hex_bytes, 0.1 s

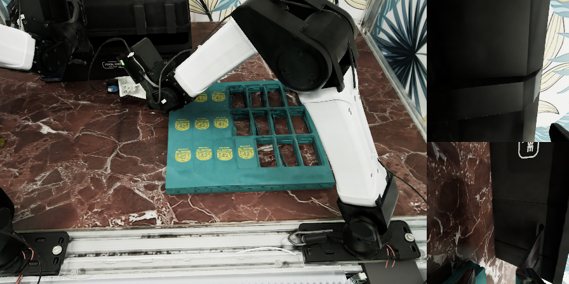R -121 503 592, -15 52 84, -4 -85 52, 43. L -302 377 658, -15 24 96, 2 -97 25, 91. Camera 563, 1 78 62, 100 -1 0

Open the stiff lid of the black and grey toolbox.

8018048027F07F48088A38068A58777F780C804000
